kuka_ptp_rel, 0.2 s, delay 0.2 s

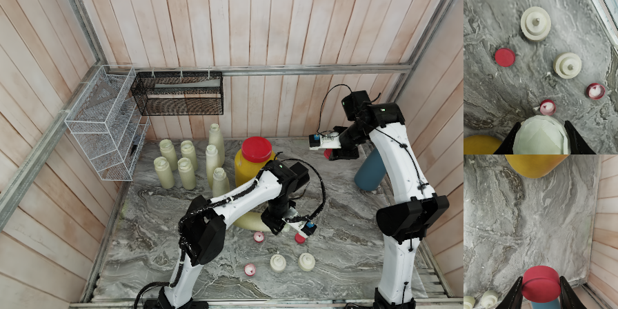R joints 12 121 142 -90 -8 -79, 432 -192 267, 30 21 -93, 95 1 31, 38. L joints -50 118 109 -82 10 76, 232 -16 137, -14 -11 -98, -81 59 5, 44. Camera -139 101 911, 66 4 -75, 3 -100 -3

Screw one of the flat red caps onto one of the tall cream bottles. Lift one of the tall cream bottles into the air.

R: GRIP(0.0)
L: PTP_REL {A1 0.31, A2 0.03, A3 -0.14, A4 0.14, A5 0.22, A6 0.25}
L: GRIP(0.0)
